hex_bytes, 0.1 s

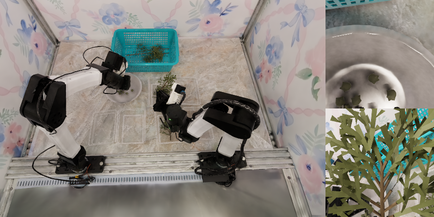R -12 702 447, -37 8 93, 74 64 24, 7. L -182 777 537, 22 89 40, 97 -15 -20, 28. Camera 838, 0 89 46, 100 0 0

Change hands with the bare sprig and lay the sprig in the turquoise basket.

800800800800800800FFF86E84870777B8168B9A88
